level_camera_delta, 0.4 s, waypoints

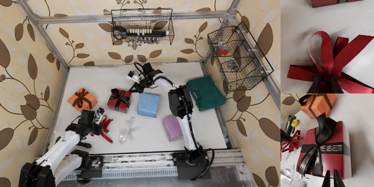R -80 848 518, -82 54 -16, 14 47 87, 6. L -268 897 292, 18 91 38, 91 -1 -41, 16. Camera 951, -2 86 50, 100 2 0

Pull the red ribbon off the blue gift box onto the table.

R494480492502493506499 L506536512512514496484
